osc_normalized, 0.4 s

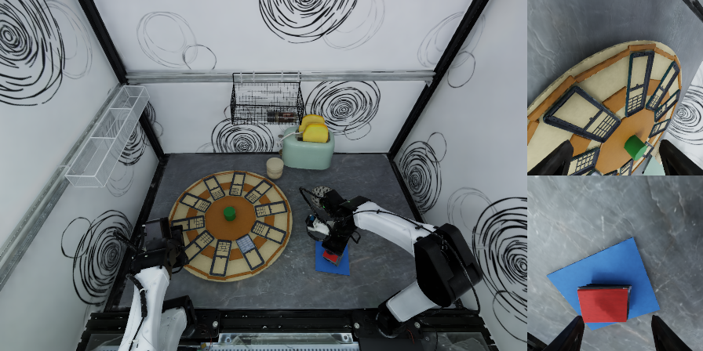R 238 -178 68, 2 1 -100, 84 -54 1, 63. L 226 352 112, 58 9 -81, 79 20 58, 76. Camera -123 66 885, 64 0 -77, 0 -100 0

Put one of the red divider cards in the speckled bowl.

[0.006, 0.002, 0.003, 0.001, -0.003, 0.004, -0.33, -0.041, 0.026, -0.079, -0.332, 0.154, 0.222, -0.57]
